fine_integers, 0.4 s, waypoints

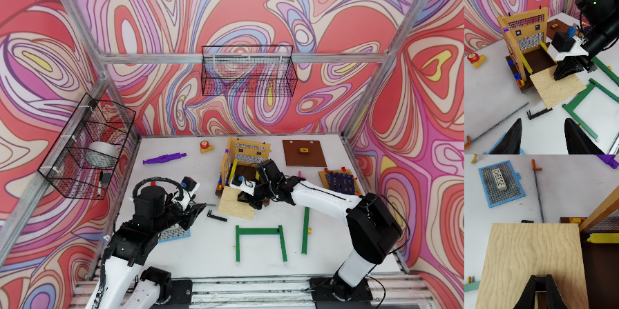R 297 28 126, 17 70 -70, 97 -24 0, 12. L 215 171 260, 64 -57 -51, -66 -75 1, 42. Camera -119 63 905, 63 -1 -77, -2 -100 -1
29705,2812,12612,-19823,-15596,-8381,1166,21482,17071,25955,23056,-8529,13022,4220

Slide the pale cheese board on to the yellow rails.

31087,2593,11780,-19858,-15642,-8255,0,21476,17073,25977,23052,-8530,13031,4318
